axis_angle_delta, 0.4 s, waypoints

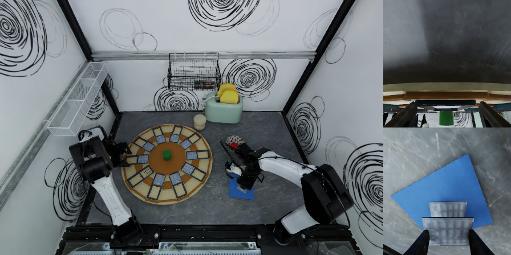R 219 -192 49, -1 0 -100, 81 -58 0, 51. L 359 412 40, 5 -50 -87, 99 10 0, 74. Camera -123 66 885, 64 0 -77, 0 -100 0

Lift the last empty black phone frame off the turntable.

right gripper: 4.6
left position: -1.2 -2.0 4.2; rotation: 0.31 0.06 0.95 3.7; gripper: 7.5
